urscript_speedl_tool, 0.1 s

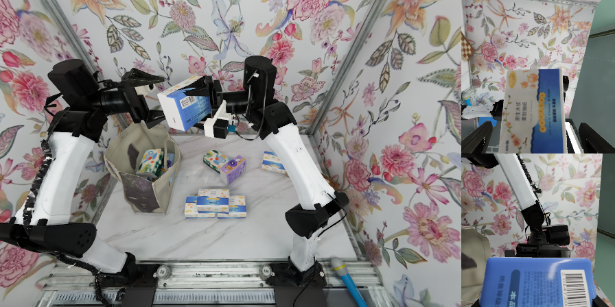R -109 253 353, -99 -1 -17, -1 -100 9, 78. L -177 258 405, 99 0 16, -1 -100 9, 94. Camera 793, 0 77 64, 100 0 0

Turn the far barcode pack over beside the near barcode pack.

speedl(in_tool([0.000, -0.011, 0.012, 0.03, 0.09, -0.03]), a=5) # right
rq_move(64) # right
speedl(in_tool([0.000, 0.000, 0.000, 0.00, 0.00, 0.00]), a=5) # left
rq_move(1) # left
